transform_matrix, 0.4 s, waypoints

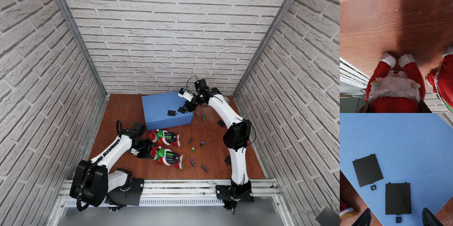R 475 -7 186, 26 55 -80, 92 -40 3, 63. L 160 171 92, -2 -56 -82, 100 -5 1, 48. Camera -135 83 886, 61 1 -79, 7 -100 4
right matrix: 0.303 0.916 0.262 0.475 0.737 -0.400 0.545 -0.007 0.604 0.028 -0.796 0.186; gripper: 0.063
left matrix: 0.045 0.999 -0.024 0.160 0.824 -0.050 -0.565 0.171 -0.565 0.006 -0.825 0.092; gripper: 0.048

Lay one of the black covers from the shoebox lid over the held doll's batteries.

right matrix: 0.302 0.920 0.248 0.480 0.730 -0.391 0.561 -0.005 0.613 0.012 -0.790 0.169; gripper: 0.064
left matrix: 0.045 0.999 -0.022 0.160 0.823 -0.050 -0.565 0.171 -0.566 0.007 -0.825 0.092; gripper: 0.043
